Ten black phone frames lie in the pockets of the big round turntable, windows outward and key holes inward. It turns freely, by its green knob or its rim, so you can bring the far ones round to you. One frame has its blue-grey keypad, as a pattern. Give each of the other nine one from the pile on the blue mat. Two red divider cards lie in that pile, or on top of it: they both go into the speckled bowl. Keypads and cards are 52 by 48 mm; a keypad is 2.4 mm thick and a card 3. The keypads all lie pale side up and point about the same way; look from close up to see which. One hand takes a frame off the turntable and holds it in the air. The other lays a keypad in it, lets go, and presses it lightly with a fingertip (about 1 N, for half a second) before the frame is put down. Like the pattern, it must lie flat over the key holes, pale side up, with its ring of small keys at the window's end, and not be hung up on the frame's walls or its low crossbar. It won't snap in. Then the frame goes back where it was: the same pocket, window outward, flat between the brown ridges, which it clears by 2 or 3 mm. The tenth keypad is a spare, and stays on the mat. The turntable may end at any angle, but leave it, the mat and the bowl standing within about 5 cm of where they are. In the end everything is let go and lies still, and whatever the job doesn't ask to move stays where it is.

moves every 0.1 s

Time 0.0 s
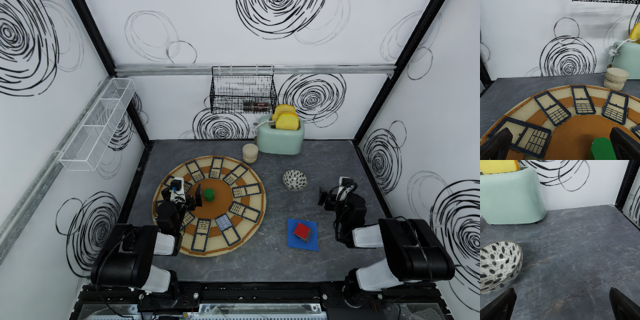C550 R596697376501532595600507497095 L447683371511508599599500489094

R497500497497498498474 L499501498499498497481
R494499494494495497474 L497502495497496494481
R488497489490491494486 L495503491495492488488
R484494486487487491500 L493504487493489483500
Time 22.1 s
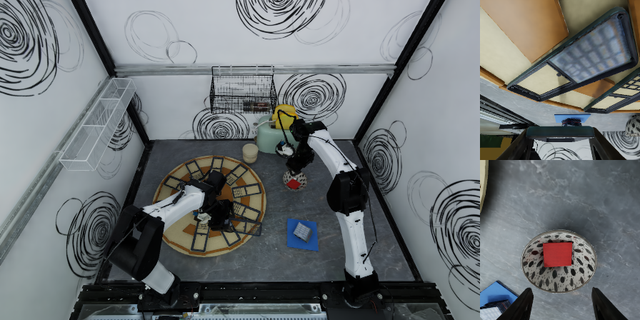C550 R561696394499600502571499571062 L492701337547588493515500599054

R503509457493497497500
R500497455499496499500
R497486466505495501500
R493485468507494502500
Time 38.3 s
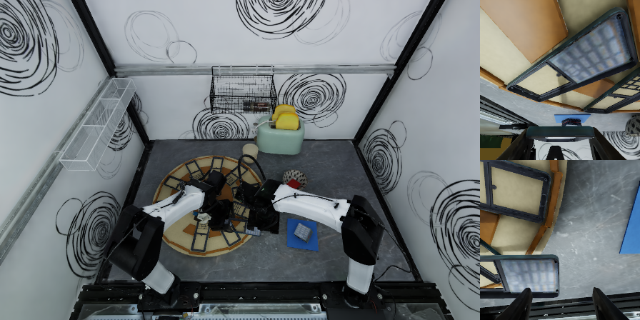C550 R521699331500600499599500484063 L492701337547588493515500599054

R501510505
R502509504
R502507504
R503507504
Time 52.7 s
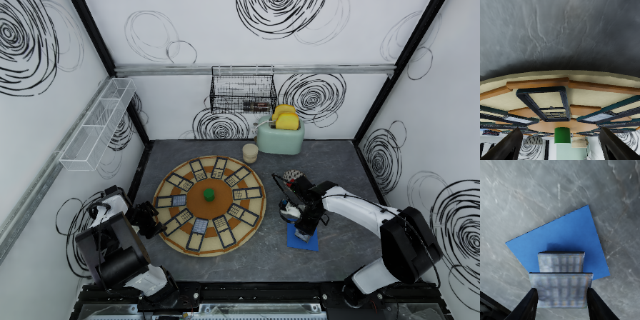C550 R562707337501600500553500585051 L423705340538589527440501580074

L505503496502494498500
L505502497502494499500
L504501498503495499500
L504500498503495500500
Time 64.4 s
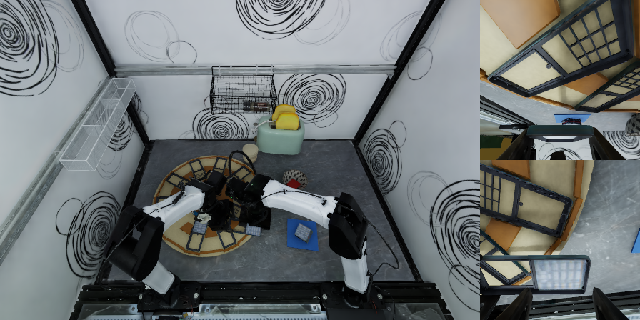C550 R514697333501600498599499485062 L492701337547588493516499599053

R517496498
R522498497
R522498498
R515498503503500503500
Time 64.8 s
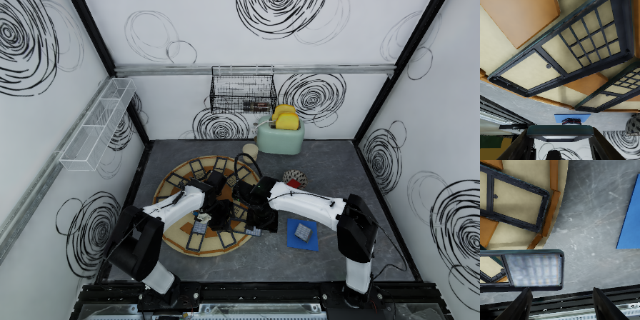C550 R521698330503600497599496485062 L492701337547588493516499599053

R506502505503500503500
R501506506503500503500
R498505506502500503500
R498506506502500503500
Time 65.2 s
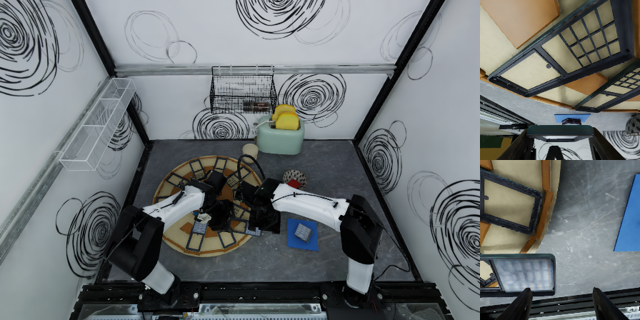C550 R522699330502600497599497486062 L492701337547588493516499599053

R498506506502500503500
R498506505
R498506504
R498506505
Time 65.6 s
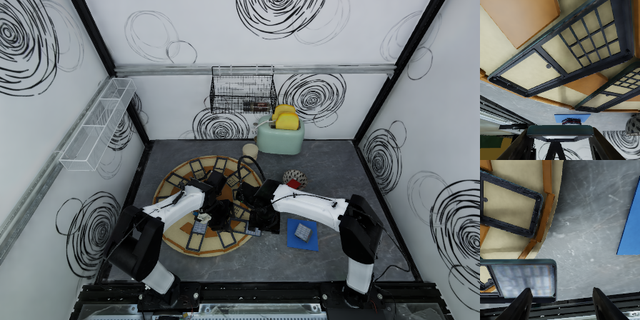C550 R522701331502600498599498486062 L492701337547588493516499599053

R499506504
R499504504
R498502504
R498501504
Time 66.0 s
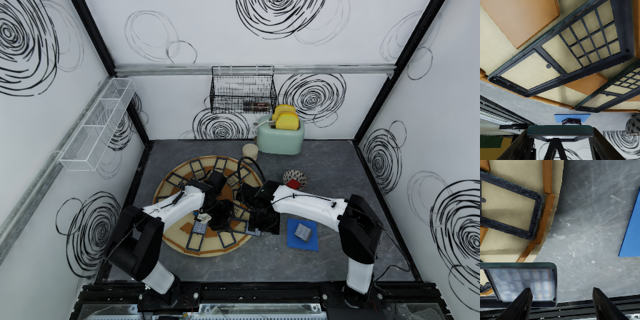C550 R522702331501600498599499486062 L492701337547588493516499599053

R499501504
R499501504
R500501503
hold
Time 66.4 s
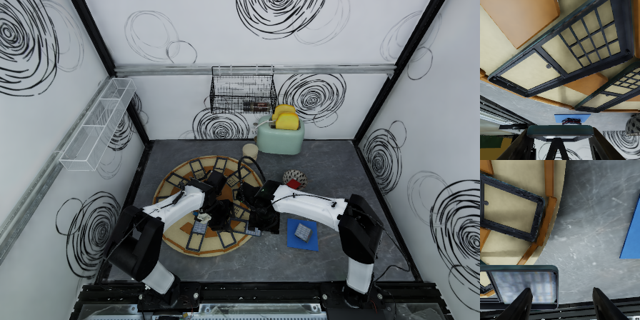C550 R521702331500600499599499486062 L492701337547588493515499599053

hold
hold
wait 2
R500485500
R500471500
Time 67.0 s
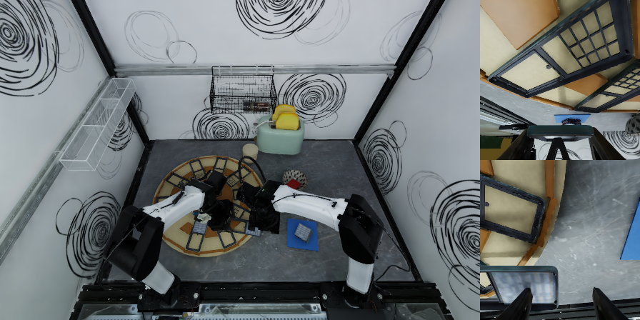C550 R522702332500600498599500486062 L492701337547588493515499599053

R501463500
R501459499
R512470495 L489500501500496500490
R522482493 L479500501501492500490
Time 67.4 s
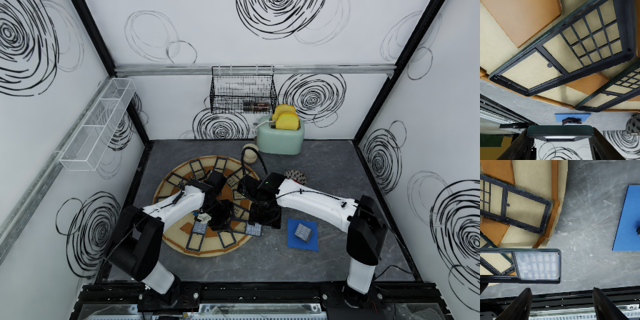C550 R522692333498600500599502485062 L492701337548588493514500599053

R532490492 L465501501501486500490
R539496491499499497500 L456502499501483501490
R537498491 L458503499501483501490
R529500494499493499500 L458504499501483501490
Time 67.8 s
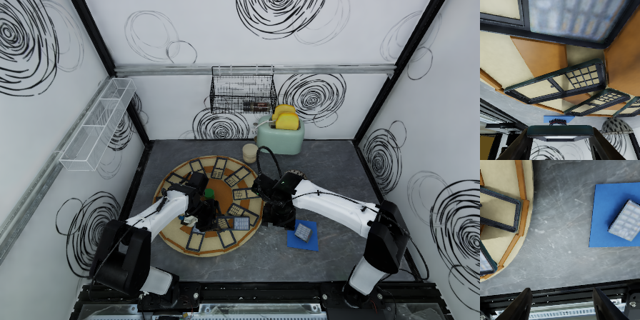C550 R534691330500600499599500484062 L479700338549587503497498600053

R521502498500487499500 L456506497500483501490
R516504500500484500500 L457506497500483501490
R512505501500481500500 L457506496500484501490
R511505502501480501500 L457506495500484501490
